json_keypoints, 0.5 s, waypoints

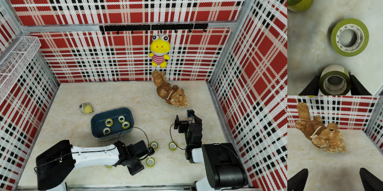R 383 -299 113, 97 -4 -24, -3 -100 4, 86. L 159 -26 17, 11 -21 -97, -90 -43 -1, 48. Camera -101 -70 904, 63 1 -78, -1 -100 -1
{"right": {"points": [267.1, -294.1, 141.7, 384.9, -245.4, 110.4, 381.9, -351.7, 114.7]}, "left": {"points": [146.2, -0.3, 133.8, 128.4, -40.1, 17.0, 189.5, -11.1, 17.4]}}

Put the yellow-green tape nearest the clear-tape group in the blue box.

{"right": {"points": [267.1, -294.1, 141.9, 385.0, -245.4, 110.6, 382.0, -351.7, 114.9]}, "left": {"points": [208.3, 61.9, 207.2, 214.7, 11.4, 96.0, 257.0, 32.0, 99.1]}}
